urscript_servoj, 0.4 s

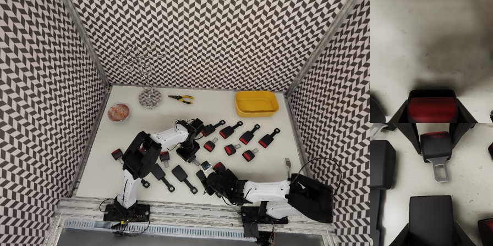R joints 68 78 20 8 19 22, 162 -49 20, 52 44 -73, 63 -78 -1, 49. L joints -42 118 85 -56 9 -87, 270 28 19, -11 -12 -99, 71 -70 1, 50. Camera -117 49 971, 53 0 -85, 1 -100 0
servoj([1.1862, 1.3655, 0.3557, 0.1410, 0.3298, 0.3807]) # right
rq_move(124) # right
servoj([-0.7353, 2.0676, 1.4786, -0.9696, 0.1613, -1.5240]) # left
rq_move(121) # left

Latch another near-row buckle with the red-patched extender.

servoj([1.1862, 1.3628, 0.3557, 0.1362, 0.3291, 0.3807]) # right
rq_move(165) # right
servoj([-0.7553, 2.0420, 1.4648, -0.9894, 0.1606, -1.4689]) # left
rq_move(164) # left
